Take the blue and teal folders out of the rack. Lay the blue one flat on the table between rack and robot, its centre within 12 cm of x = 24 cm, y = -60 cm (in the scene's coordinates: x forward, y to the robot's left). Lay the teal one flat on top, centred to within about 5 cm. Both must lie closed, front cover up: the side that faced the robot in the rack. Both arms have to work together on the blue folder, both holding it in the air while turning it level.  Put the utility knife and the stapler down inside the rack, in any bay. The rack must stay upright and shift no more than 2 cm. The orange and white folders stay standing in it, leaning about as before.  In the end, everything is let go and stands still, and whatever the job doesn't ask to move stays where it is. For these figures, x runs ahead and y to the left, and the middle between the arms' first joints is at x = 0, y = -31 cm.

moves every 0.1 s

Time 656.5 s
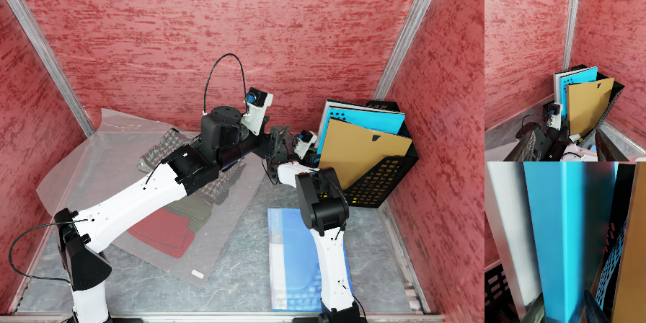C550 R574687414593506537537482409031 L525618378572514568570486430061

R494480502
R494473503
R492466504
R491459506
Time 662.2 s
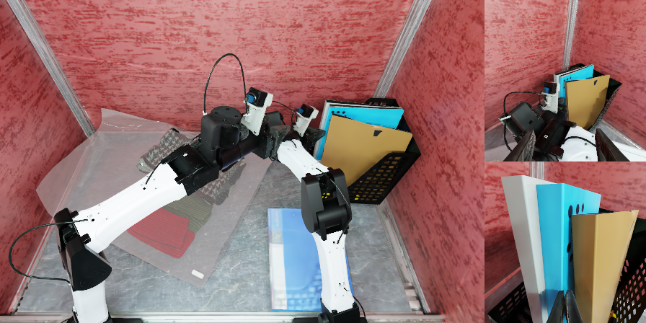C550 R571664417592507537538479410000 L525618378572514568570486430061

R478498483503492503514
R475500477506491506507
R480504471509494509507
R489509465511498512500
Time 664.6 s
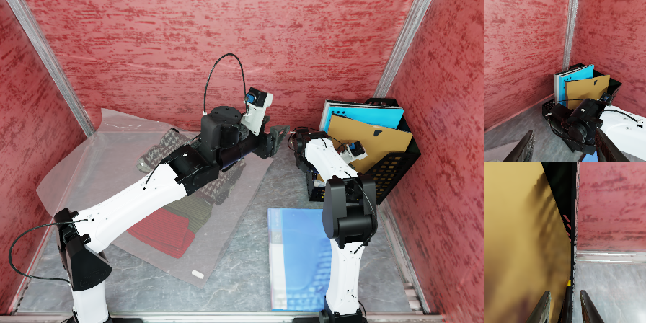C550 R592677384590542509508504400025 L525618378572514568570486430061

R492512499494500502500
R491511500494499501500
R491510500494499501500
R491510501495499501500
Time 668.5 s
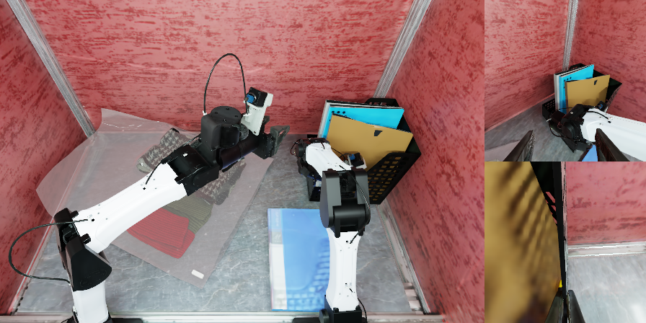C550 R596690383591542498497501400003 L525618378572514568570486430061

R486503479498502505500
R486503480498502506500
R486503481498502506500
R487503482498502506500
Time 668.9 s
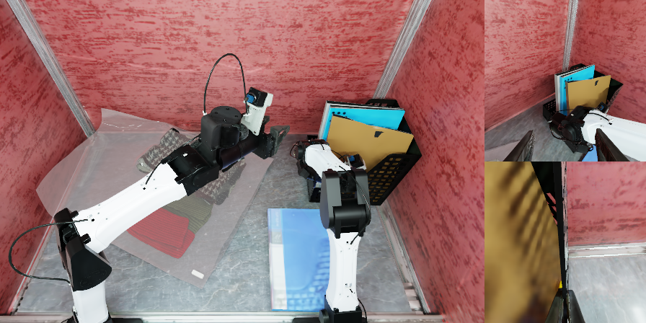C550 R596690382591541498497501400003 L525618378572514568570486430061

R488503482498502507500
R488503483498502507500
R488503483498502507500
R487503484498502507500
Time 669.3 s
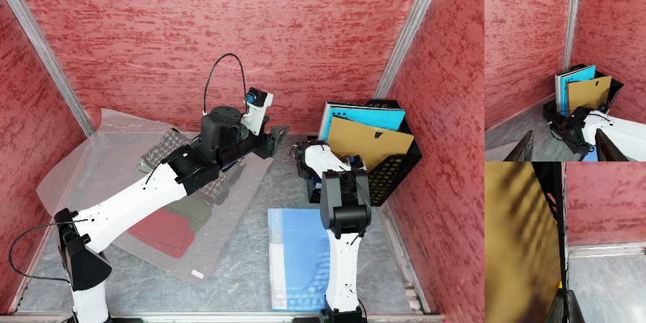C550 R596690381591541498497501400003 L525618378572514568570486430061

R488503486498502507500
R489503488498502507500
R490503489498502506500
R492503492498501505500
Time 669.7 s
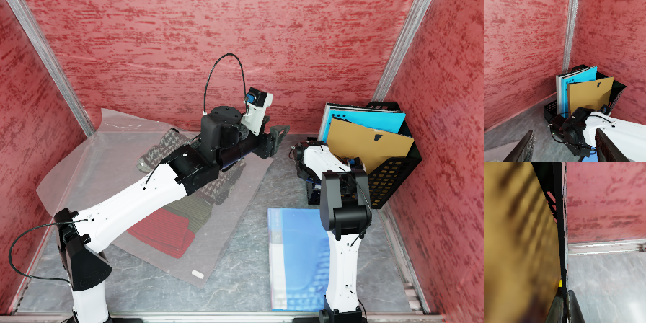C550 R594690379590543496495501400003 L525618378572514568570486430061

R494503495498501504500
R495502497499500504500
R495502498499500503500
R496502500
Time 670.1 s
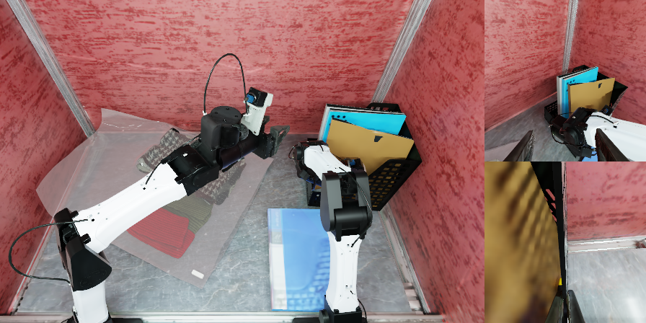C550 R593690377589545495494501400003 L525618378572514568570486430061

R497502501
R499502502
R499502502
R499502502
R499502502
R499502502
R499502502
R499502502
R499502502
R499502502
R498502502499498500500
R496502503499496501500
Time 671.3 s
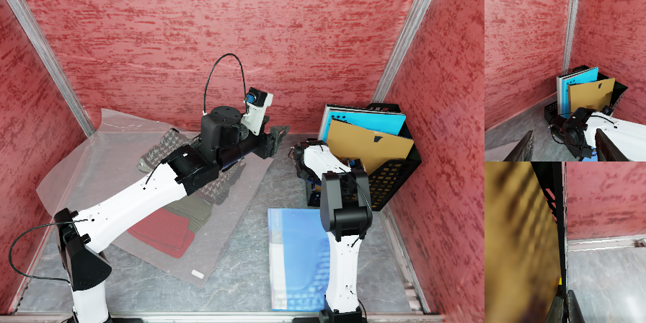C550 R593690377589545495494501400003 L525618378572514568570486430061

R494502503499495500500
R493503504499494500500
R492503504499494500500
R491503505499493500500
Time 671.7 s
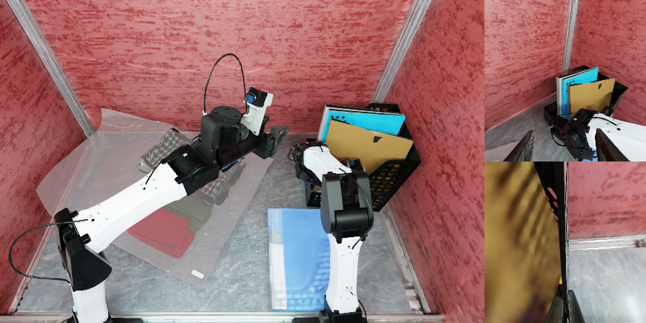C550 R592690377589546497496500400003 L525618378572514568570486430061

R492503505499494500504
R493503506499494500500
R494503506499495499500
R494503506499495499500
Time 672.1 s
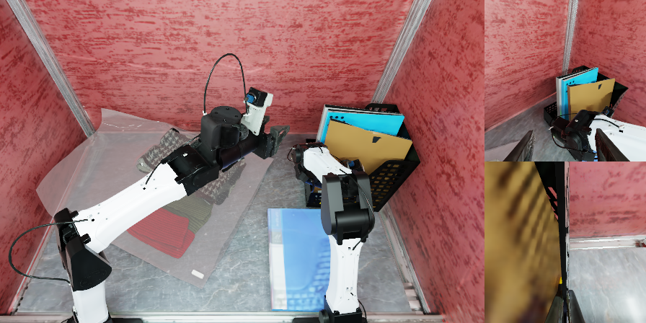C550 R592690377589546498497501400003 L525618378572514568570486430061

R495503506499496499500
R495503506499496499500
R494503506499496499500
R495503506499496499500
R495503506499496499500
R495503506499496499500
R495503506499496499500
R495503506499496499500
R495503506499496499500
R493503507499496499500
R491503507499496499500
R489503508499496499500
R487503509499496499500
R489503509499496499500
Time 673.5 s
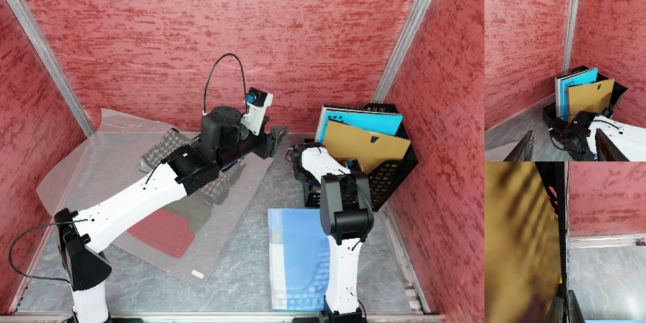C550 R590690377588547499498501400003 L525618378572514568570486430061

R492503509499496499500
R495503508499497498500
R496503508499497498500
R497503507499499498500
R498502506499501498500
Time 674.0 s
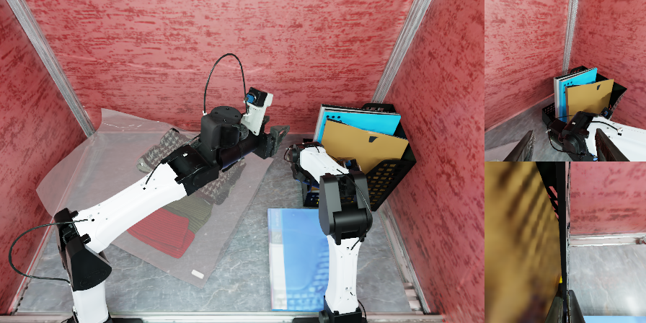C550 R589690377588547499498500400003 L525618378572514568570486430061

R499502505499501498521
R500502505500500498521
R503498505502500496513
R514487506504501492500
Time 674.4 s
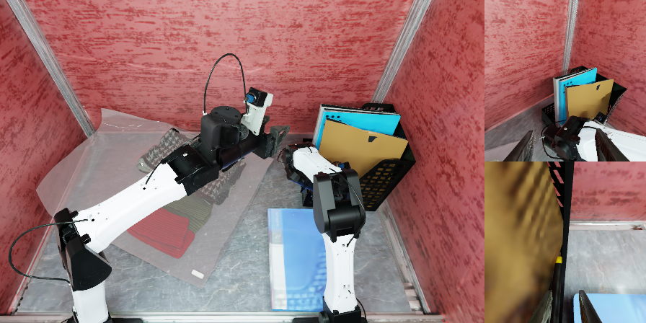C550 R583696377584554496499495400023 L525618378572514568570486430061

R519482506506501490500
R521481507506501489500
R516468508506496488500
R511455509506492487500
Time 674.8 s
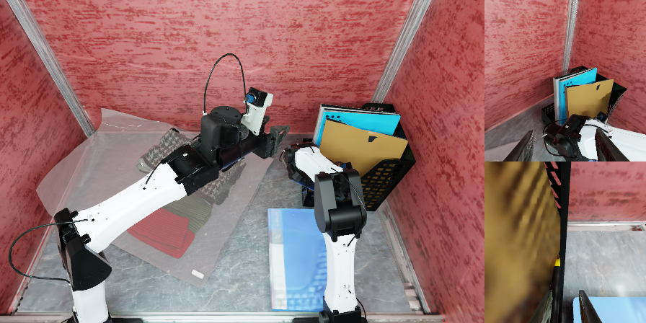C550 R585695377584554496498494400023 L525618378572514568570486430061

R502447511506487486500
R496440512507484486500
R488446515508479485500
R481456517507477483500
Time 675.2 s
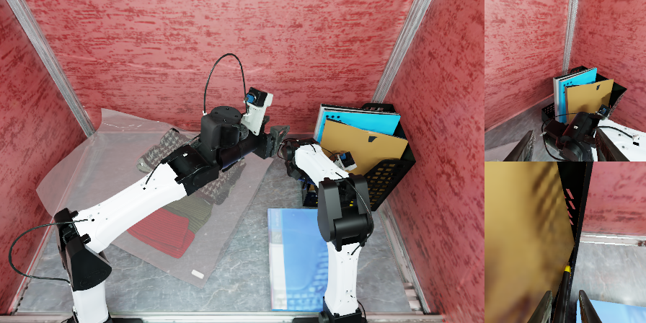C550 R582684379586550510513497401023 L525618378572514568570486430061

R476464520507476480505
R473465525509477479505
R470464527511478477500
R468460528514480477500
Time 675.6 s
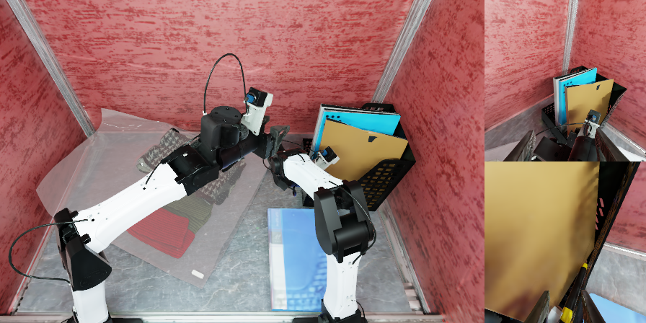C550 R572681384586540533537495407027 L525618378572514568570486430061

R479462522514487481500
R482463525513491481500
R483464529512493480500
R484471536508495480500
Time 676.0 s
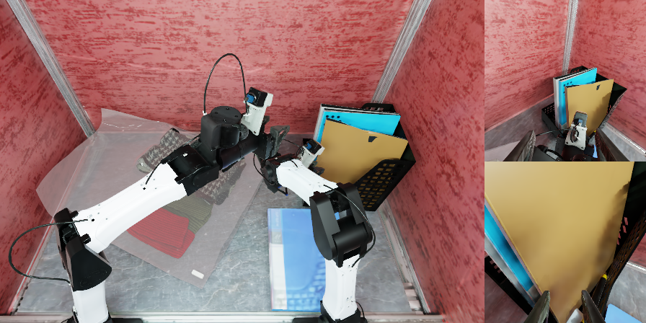C550 R564676392584528547550493414027 L525618378572514568570486430061

R485480539505498480500
R490485533504501483500
R495485529504503486500
R499480524505504488500
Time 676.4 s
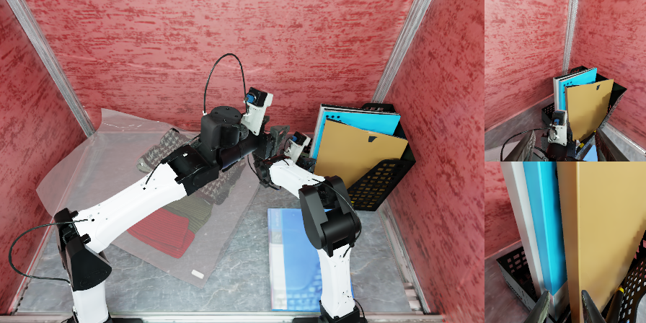C550 R561679402584521550554483417027 L525618378572514568570486430061

R500479523507505490500
R502482518506505491500
R504483511506506492500
R508483508507506493500
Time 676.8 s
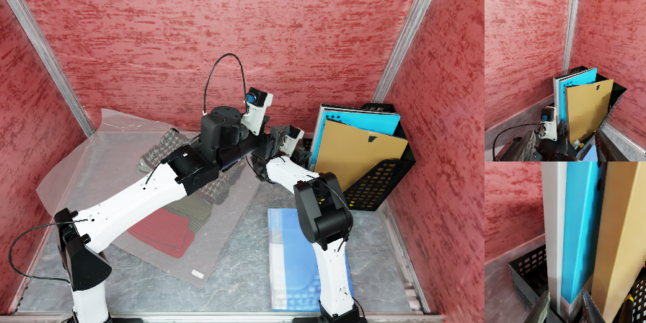C550 R558679409584518552555478419027 L525618378572514568570486430061

R509483507509507494500
R510483507509507495500
R510485507509507496500
R510485507509506496500
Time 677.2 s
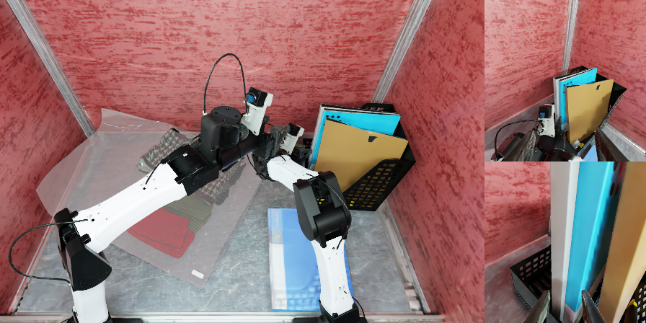C550 R559679412584517551554477419027 L525618378572514568570486430061

R510485507509506496500
R508485505509506497500
R507486502508506497500
R506486500508506497500
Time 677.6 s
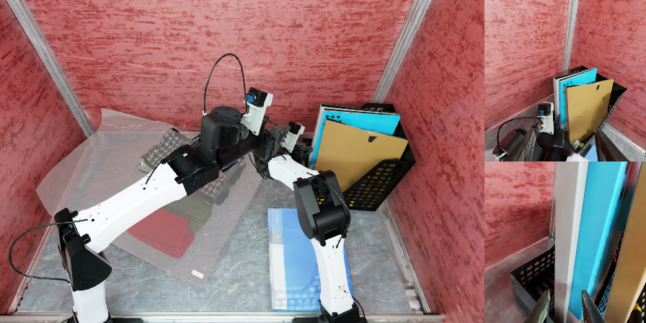C550 R560679414584516551554478419027 L525618378572514568570486430061

R506485499508506497500
R506485499509506497500
R506485499509506497500
R506487498508506498500
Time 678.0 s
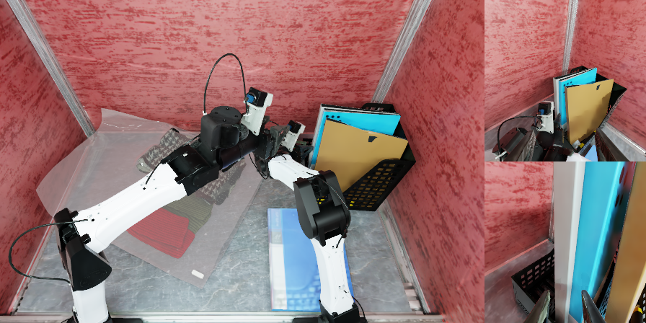C550 R560677414585514551552480417027 L525618378572514568570486430061

R505490497506505498500
R503494497503503498500
R501498498
hold
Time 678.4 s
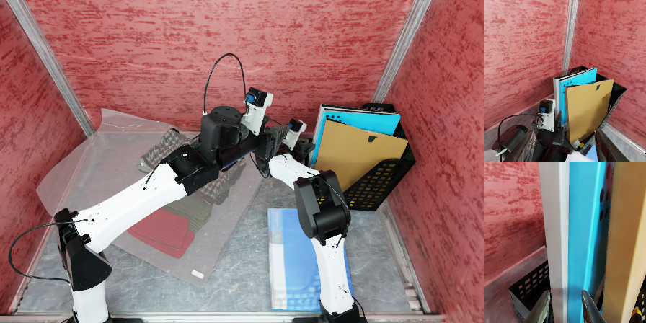C550 R561674414587510548549483414027 L525618378572514568570486430061

R500502498
R500503499
R500504499
R500504499
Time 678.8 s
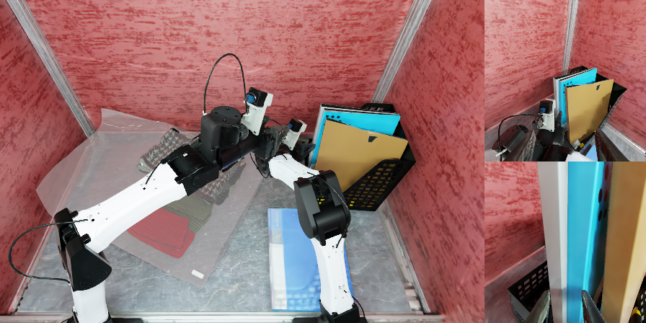C550 R562674414587510548549483414027 L525618378572514568570486430061

R500503499
hold
hold
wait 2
R500501497501501501500
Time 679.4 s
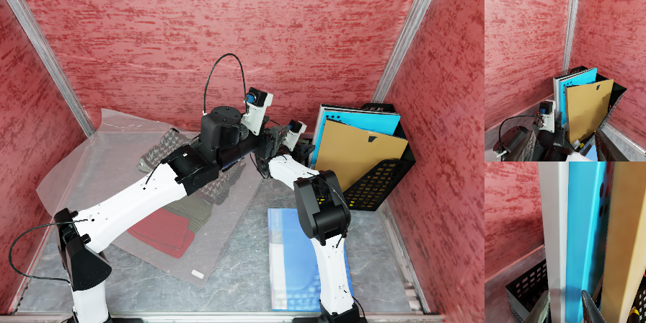C550 R562675414587510548549481415027 L525618378572514568570486430061

R501502493502502502500
R503504491502502502500
R504503490502502501500
R505504492502502501500
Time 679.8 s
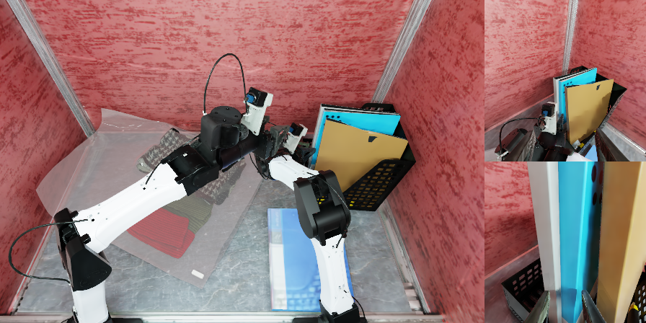C550 R562677412588511547548483414027 L525618378572514568570486430061

R506503493
R505499496503502500500
R506499496502502500500
R507499497503502500500
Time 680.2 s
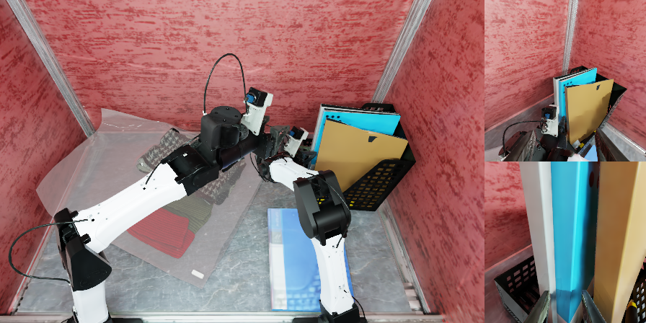C550 R564680411588511546547482414027 L525618378572514568570486430061

R506498497503502500500
R504497498503502500500
R502493499503502500500
R502493499503502500500
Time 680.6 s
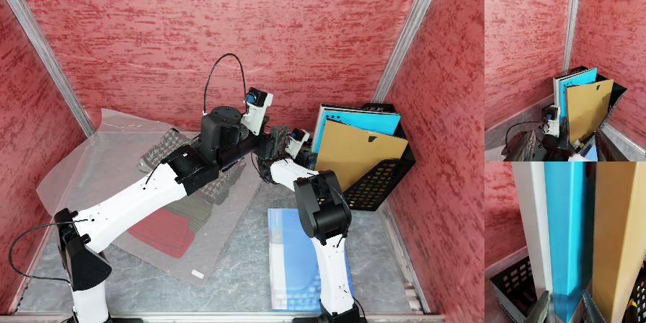C550 R564681410588511545547482413027 L525618378572514568570486430061

R502493499503501500500
R502493499
R501493499
R502494499
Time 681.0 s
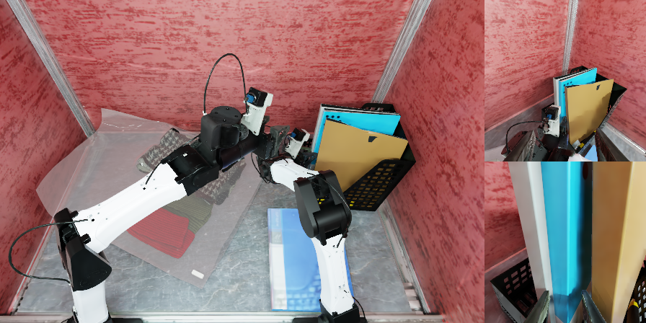C550 R565681410589511545546484413027 L525618378572514568570486430061

R501495499
R501495499
R500496499
R500496500
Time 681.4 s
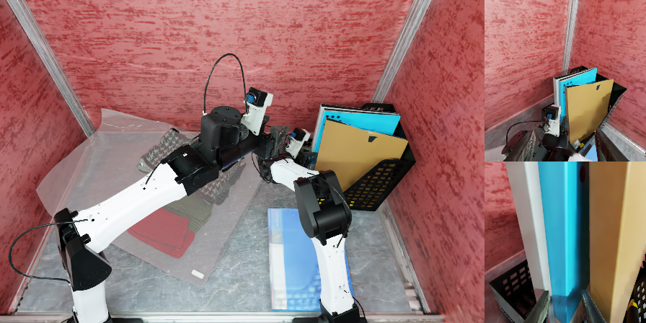C550 R565680410589510545546484413027 L525618378572514568570486430061

R500497499
R500498499
hold
hold
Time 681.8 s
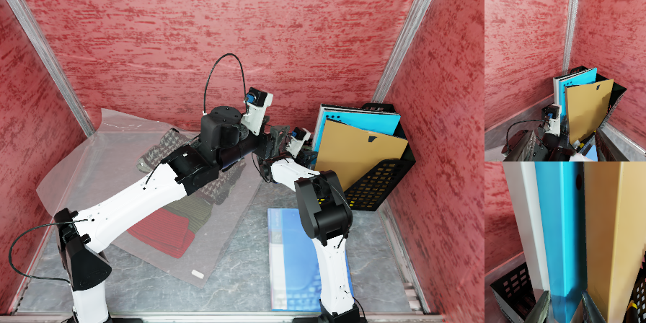C550 R565679410589510545546485412027 L525618378572514568570486430061

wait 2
R502502501
R504504502499501500500
R505505502
R505506503
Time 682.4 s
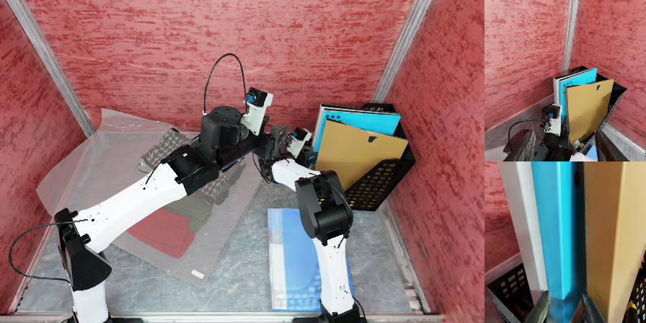C550 R566680410589510544545484412027 L525618378572514568570486430061

R504507505500501500505
R504509506500501500505
R504511507499501500505
R504513507
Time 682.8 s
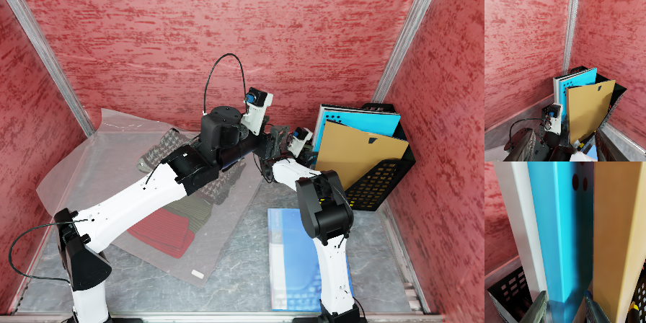C550 R566679410589509544545486412033 L525618378572514568570486430061

R504515508
R503517509
R502516509
R501514508
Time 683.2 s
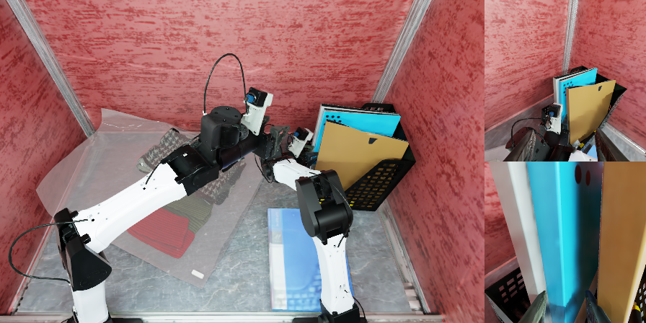C550 R567680411590509544544486412033 L525618378572514568570486430061

R500513507
R500512507
R500512507
R500512507
R500511505
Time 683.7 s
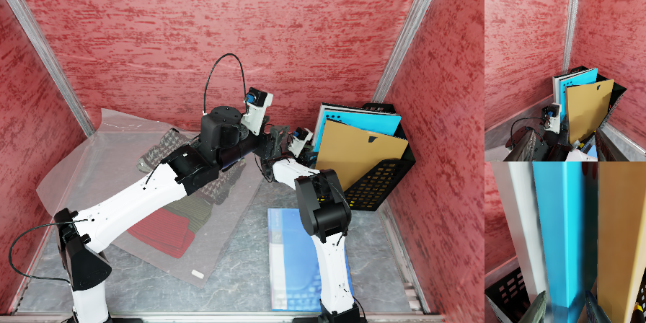C550 R567681412590509543544485411033 L525618378572514568570486430061

R500508503
R499504502
R498501502
R498500502
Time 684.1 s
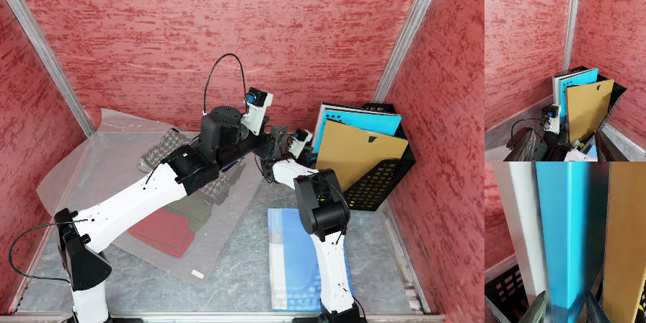C550 R568683412590509543544484411033 L525618378572514568570486430061

R498500502
R499501501
hold
hold
hold
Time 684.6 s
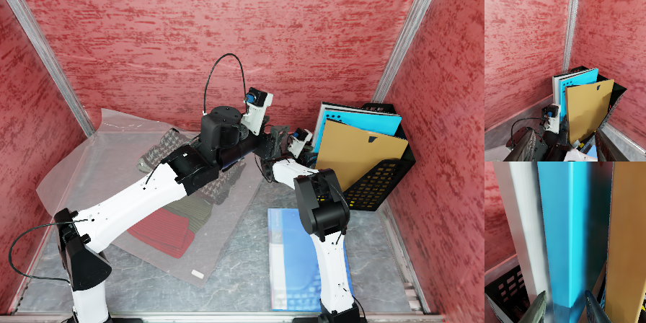C550 R567683413590510543544485412033 L525618378572514568570486430061

hold
R500503501500500500505
R502505502500500500505
R503507501
R504509501
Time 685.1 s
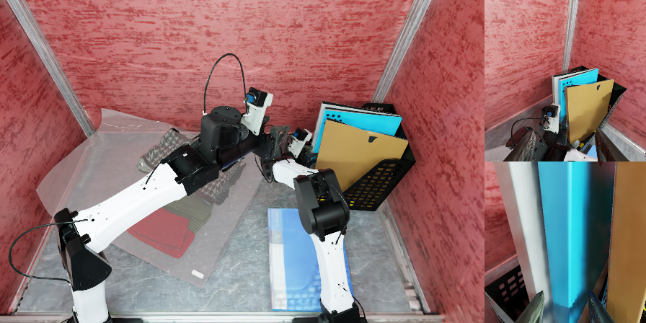C550 R567683413590509543544485412038 L525618378572514568570486430061

R505511500499501500500
R507513499
R508515499
R509515499
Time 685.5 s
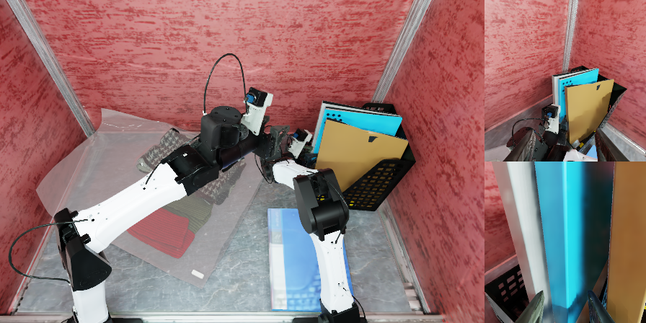C550 R568684413590509543544485411038 L525618378572514568570486430061

R508514499
R507513499
R506511499
R506510498
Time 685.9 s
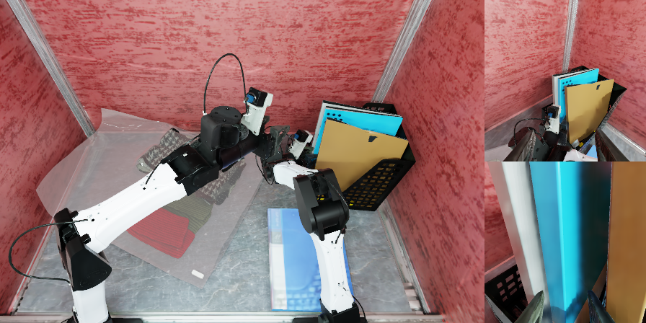C550 R568685413590509543544486411038 L525618378572514568570486430061

R506510498
R505509499
R504506499
R504504499
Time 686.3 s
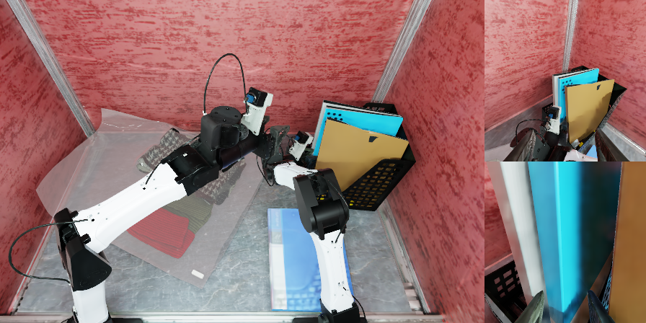C550 R569687413590510543544484412038 L525618378572514568570486430061

R503502499
R502501499
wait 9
R501498497
R501498495
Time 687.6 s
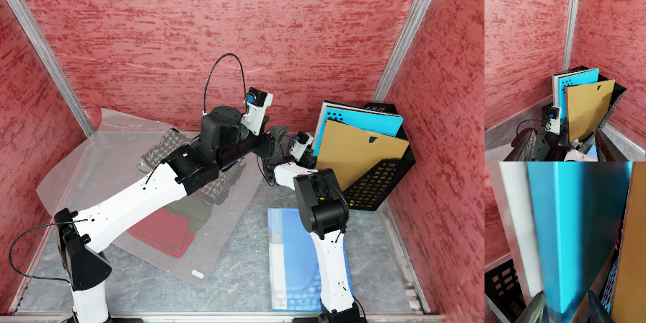C550 R570688413590510543544484412038 L525618378572514568570486430061

R501497494500501500496
R500494493
R498490493
R496487493
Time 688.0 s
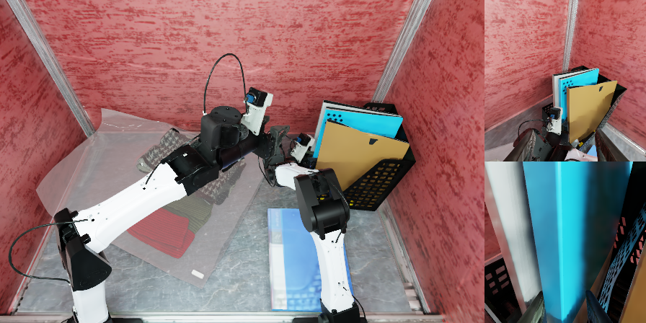C550 R571689412590511542544483412035 L525618378572514568570486430061

R496484492
R496482492
R495480492503500499495
R495478492504500499495
